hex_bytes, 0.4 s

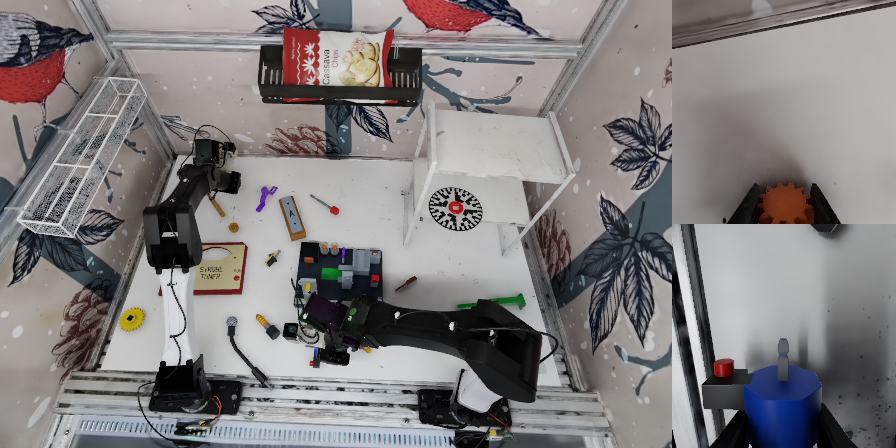R -22 882 220, -27 96 3, 11 0 99, 42. L -328 913 741, 11 83 55, 98 1 -21, 32. Camera 932, 0 84 54, 100 0 0

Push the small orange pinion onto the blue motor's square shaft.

800800800800800800FFF8767FC7348087F4811FFF
